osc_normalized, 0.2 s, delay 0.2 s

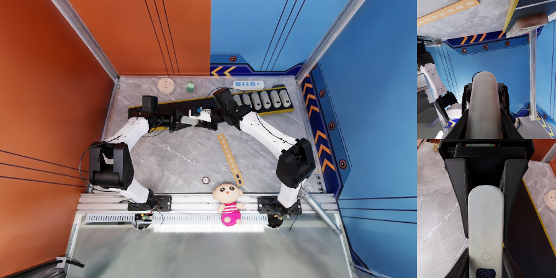R 353 88 173, 6 80 -60, 99 4 16, 34. L 350 124 180, 6 -98 -18, 99 3 16, 34. Camera 5 33 853, 36 0 -93, 2 -100 0

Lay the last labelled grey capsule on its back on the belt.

[0.012, -0.014, -0.012, -0.017, 0.002, -0.015, 0.69, -0.001, -0.005, 0.008, -0.004, 0.004, -0.001, -0.10]
